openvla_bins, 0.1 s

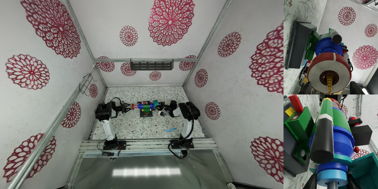R 155 122 911, -96 -16 22, -1 -79 -62, 39. L -130 136 897, 98 -15 11, -7 -86 -50, 53. Camera 878, 0 -65 -76

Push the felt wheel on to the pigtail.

128 128 128 128 128 128 0 128 128 128 128 128 128 129
